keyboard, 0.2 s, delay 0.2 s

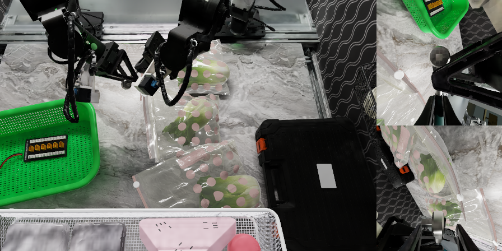R -150 512 345, 62 77 -15, -68 62 40, 45. L -119 514 377, -79 61 7, -57 -77 30, 13. Camera 716, 0 92 38, 100 0 0

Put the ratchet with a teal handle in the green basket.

R> d1 x1 L> x13
